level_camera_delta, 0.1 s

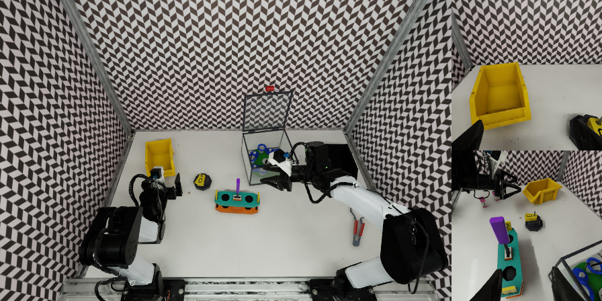R 132 677 444, -90 37 23, 24 -3 97, 48. L -242 757 490, 1 16 99, 100 -1 -1, 94. Camera 886, -1 77 63, 100 1 0

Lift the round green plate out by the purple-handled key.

R501509477496488498499 L500500500
